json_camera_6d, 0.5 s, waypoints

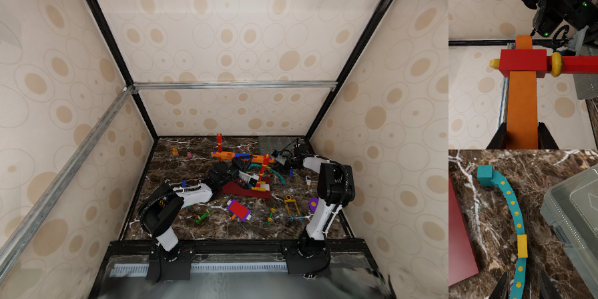R 314 107 1004, -53 20 82, 52 -69 51, 25. L 123 47 777, 79 -50 35, 3 59 80, 26. Camera 897, 0 -65 -76
{"right": {"position": [0.314, 0.107, 1.004], "rotation": [-0.671, -0.694, -0.261, 0.517, -0.691, 0.506], "gripper": 0.025}, "left": {"position": [0.123, 0.047, 0.777], "rotation": [0.611, 0.627, -0.484, 0.027, 0.594, 0.804], "gripper": 0.026}}

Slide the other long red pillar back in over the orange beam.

{"right": {"position": [0.314, 0.107, 1.003], "rotation": [-0.668, -0.698, -0.257, 0.523, -0.686, 0.505], "gripper": 0.026}, "left": {"position": [0.120, 0.051, 0.777], "rotation": [0.604, 0.611, -0.512, 0.041, 0.617, 0.786], "gripper": 0.044}}
